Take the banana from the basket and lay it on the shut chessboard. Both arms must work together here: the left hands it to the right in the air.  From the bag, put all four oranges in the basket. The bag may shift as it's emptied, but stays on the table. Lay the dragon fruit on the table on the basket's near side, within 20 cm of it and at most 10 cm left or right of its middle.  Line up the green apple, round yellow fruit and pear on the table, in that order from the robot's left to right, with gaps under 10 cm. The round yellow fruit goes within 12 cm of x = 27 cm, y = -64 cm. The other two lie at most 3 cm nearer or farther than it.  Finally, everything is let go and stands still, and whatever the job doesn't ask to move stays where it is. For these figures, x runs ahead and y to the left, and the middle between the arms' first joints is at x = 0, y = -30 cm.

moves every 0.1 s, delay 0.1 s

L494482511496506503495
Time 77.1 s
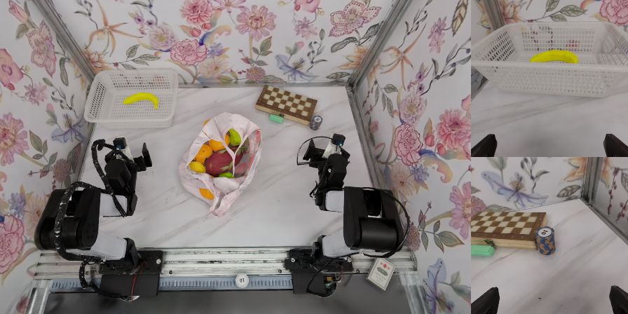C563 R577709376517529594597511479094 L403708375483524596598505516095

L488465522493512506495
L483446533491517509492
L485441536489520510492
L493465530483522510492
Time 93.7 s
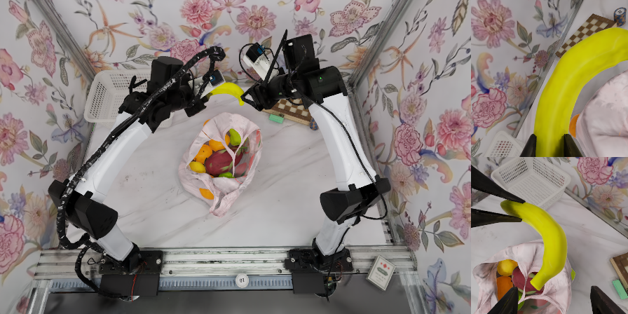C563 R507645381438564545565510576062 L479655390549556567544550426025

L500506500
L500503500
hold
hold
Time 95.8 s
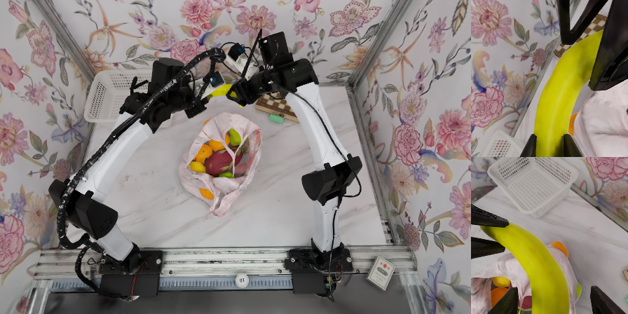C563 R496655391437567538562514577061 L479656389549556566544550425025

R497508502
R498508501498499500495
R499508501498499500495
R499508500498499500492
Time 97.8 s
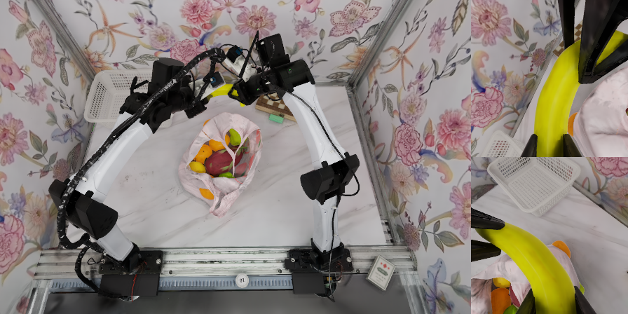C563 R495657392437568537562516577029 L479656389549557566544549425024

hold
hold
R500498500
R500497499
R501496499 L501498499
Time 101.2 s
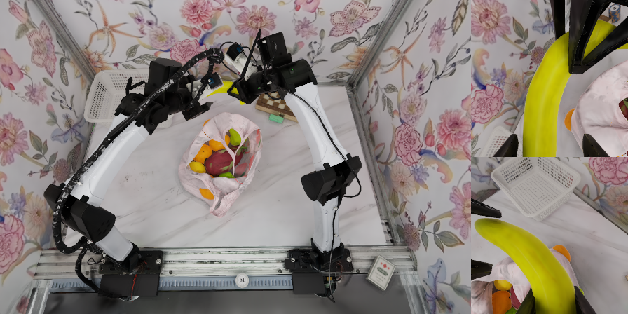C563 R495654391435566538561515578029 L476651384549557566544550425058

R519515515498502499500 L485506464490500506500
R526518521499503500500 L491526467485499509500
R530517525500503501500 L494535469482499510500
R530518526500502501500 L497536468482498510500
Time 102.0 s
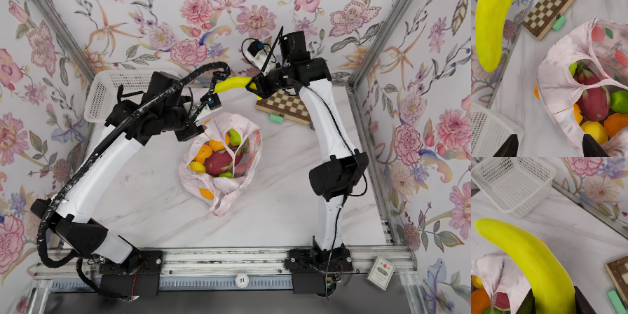C563 R511660402438566543567515573029 L474660365539577550538536415058

R526519525 L496543472481497511500
R526517524501500503500 L496549475482497511500
R525517524501500503500 L497554478482496511500
R525514524502500503500 L498556484485497509500
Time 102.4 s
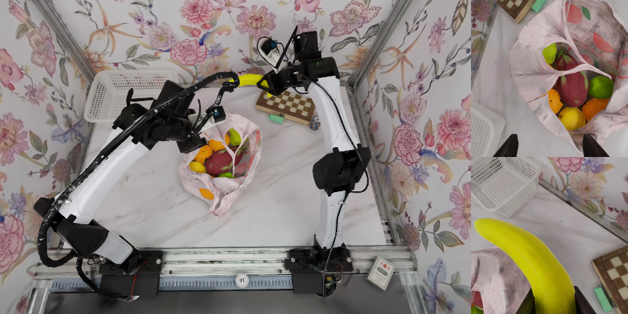C563 R520666409439566544569517571029 L474669357533586539536527411058

R525513523503500503500 L499554489488497507500
R525513523503500503500 L501552496492498504500
R525514522503500503500 L504548502496498502500
R525517521503500503500 L506545506
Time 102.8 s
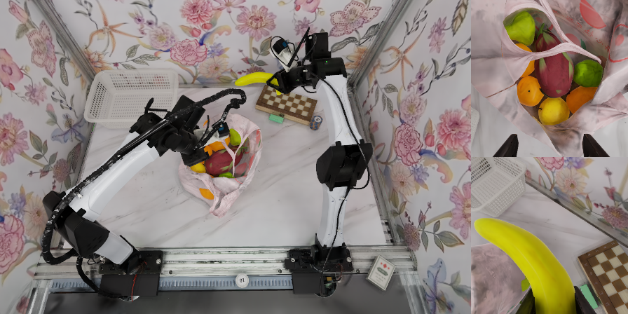C563 R529670415439564546571517569029 L473684353527591530536520409058

R525519521503500503500 L507543507501499499500
R524522520503499503500 L506530507
R524527519502499503500 L505518506
R523532517 L504507506
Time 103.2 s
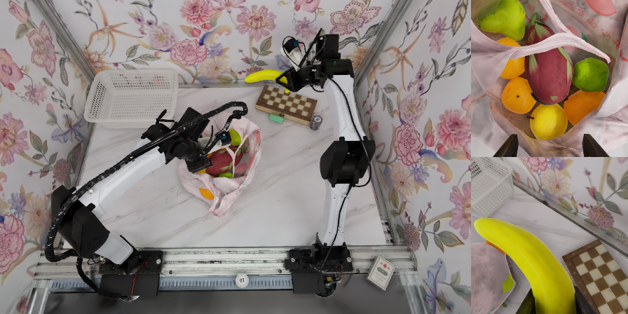C563 R537674421439562550572516568029 L475693354527591531536520409058

R523534516500500502500 L502508503
R523534516 L500509500
R523534515500500503500 L499510499
R523534515500499503500 L499510499
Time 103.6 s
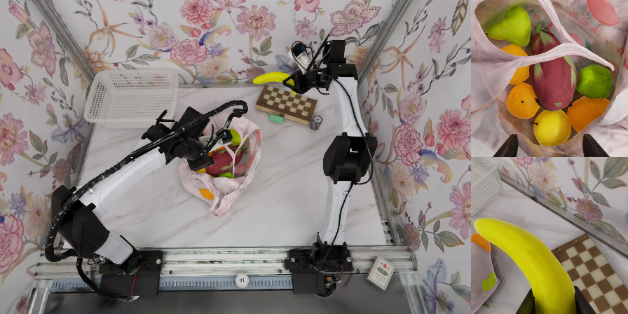C563 R544682425440561551573517566029 L475693355528590533537521409058

R524534515500499503500 L499508499
R524534515500499503500 L500505499
R524531515 L500504500
R523526515502500503500 L500503500
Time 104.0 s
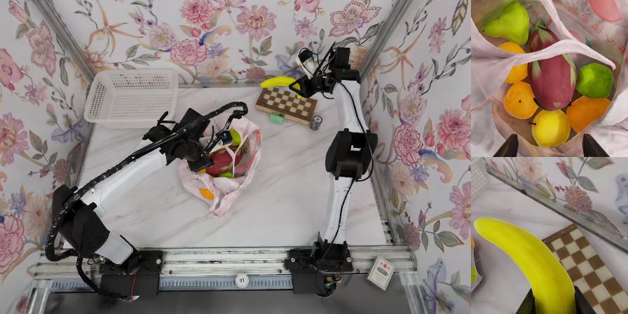C563 R552693429440562550574520565029 L475694355528591532537521409058

R523523515503500503500
R522524515503500503500
R521527515503499502500
R517531515503499502500
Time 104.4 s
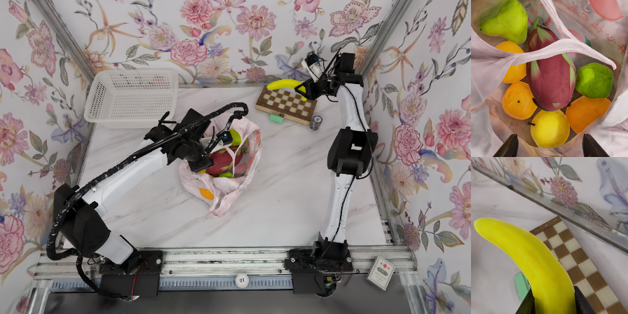C563 R559700434440561552575519563029 L475695355527591531537520409058

R513534514502499502500
R505534512502499502500
R500530511502498502500
R497524509502498502500
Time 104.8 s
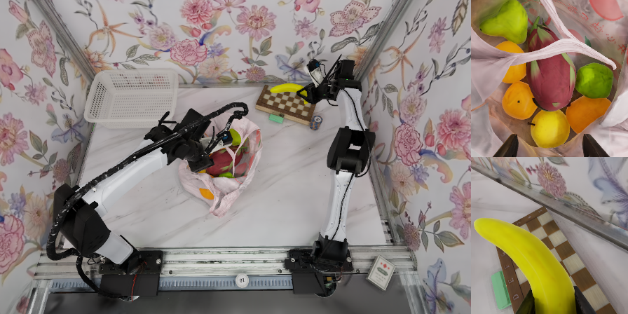C563 R562710437441560553575519563029 L475695355527591531537520409058

R496524506501499502500
R496522505
R497521503
R496521502
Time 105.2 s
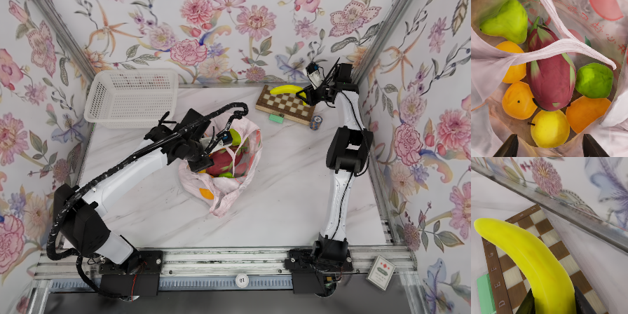C563 R562713439441559555576517563029 L475695355527591531537520409058

R495523501498499503500
R495525500497499503500
R496527498497499503500
R496526497497499503500
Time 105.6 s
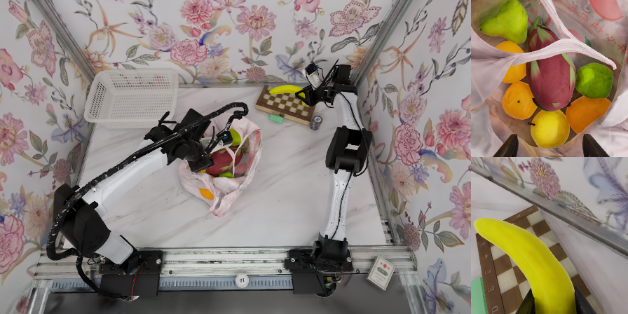C563 R562715440441559555576516564029 L475695355527591531537520409058

R496523497497499503500
R496517498498499502500
R496514498498499502500
R496515498497499503531
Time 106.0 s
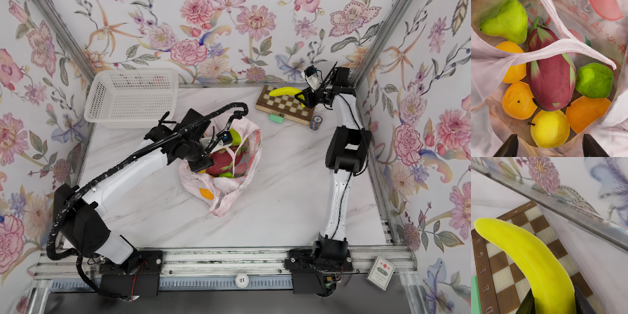C563 R562717440441558555575516564029 L475695355527591531537520409058

R497515497497499503531
R497515497497499503517
R497514497497499502500
R498510497
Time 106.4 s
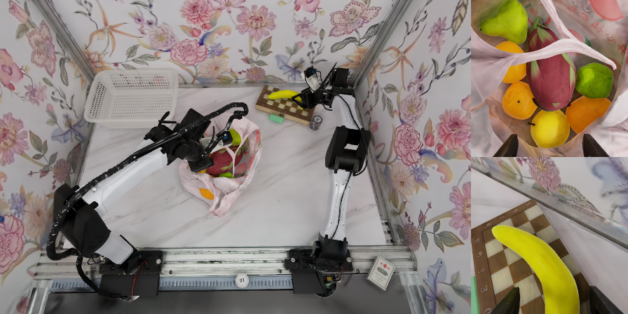C563 R561720440440558554575518564059 L475695355527591531537520409058

R498506498
R499502498
hold
hold
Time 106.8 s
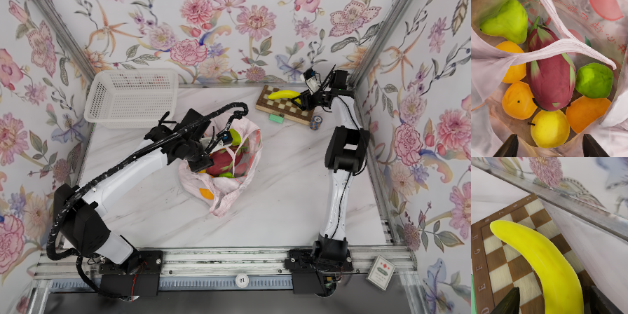C563 R561722439439559553575520564059 L475695355527591531537520409058

hold
R500498500
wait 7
R505485496 L503507502500499499517
R509471493 L507515504500498498517
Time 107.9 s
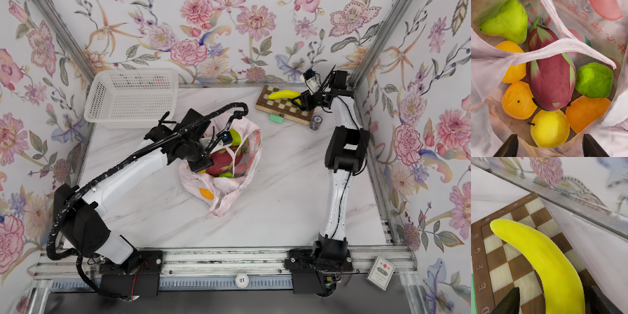C563 R561722439439559553575520564059 L475695355527591531537520409062

R511463491 L508519505500497497509
R513447491504500499500 L510525506500496497500
R517432491508500499500 L513525507500496496500
R518426493510500498500 L514522508501496496500
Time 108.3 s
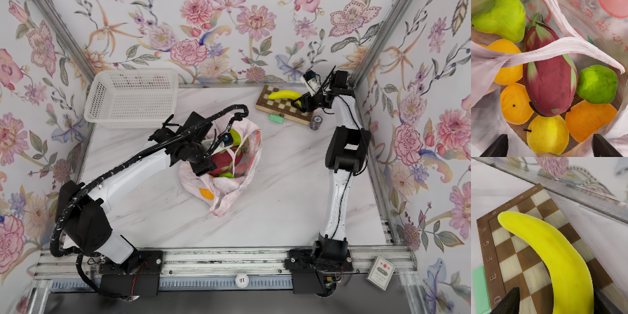C563 R562719436438561549574524563059 L477701356527591531540519410074

R518423493512500497500 L514523510502495495520
R516428492512499497500 L513524510502495495520
R513436492511499497500 L512523510502495496511
R513435491512499497500 L512523512503494495500
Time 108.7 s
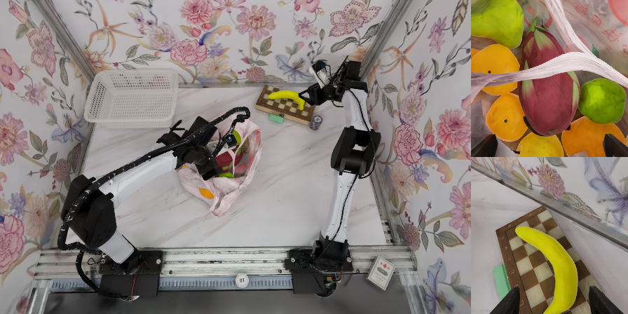C563 R566704434439558554574519564059 L480707358529590533543518412094

R515431491513500496500 L512524513503493495500
R514432491514500496500 L511522512503493495500
R515429490514500496500 L511520514503493495500
R514430490514500496500 L511519513503494495500
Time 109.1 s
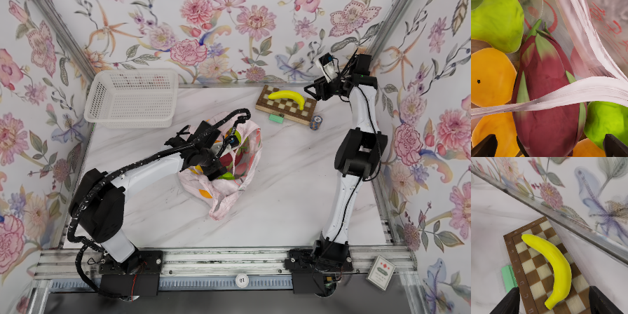C563 R569692432440555558575512565059 L483714361531588535548517414094

R513435490513499497500 L510518512503495496500
R510447491511499497500 L506515508503496497500
R507459493508500498500 L505516507502496498500
R505469493506500498500 L504519508501496499500
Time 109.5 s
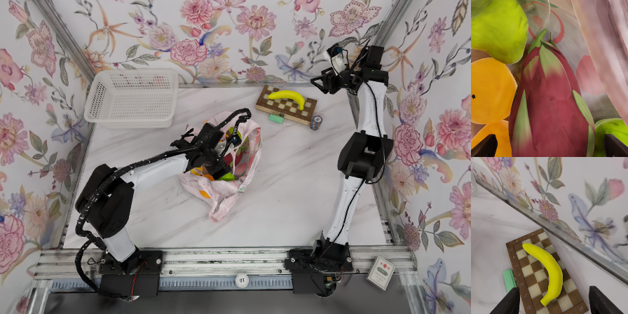C563 R571682431441552561575507566059 L486717364533587538551518416094

R504472495506500498500 L504522509501497500500
R504471495506500498500 L504521508
R504471496506500498500 L503518507
R504470496507500498500 L501513504
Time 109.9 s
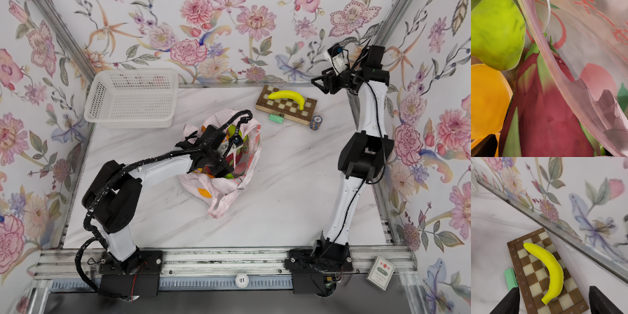C563 R571682431441553561575508566059 L488722367533586539553518417094

R504473497506500498500 L501512504
R503481497505500499500 L501513503
R502491499 L501515504
L501516504
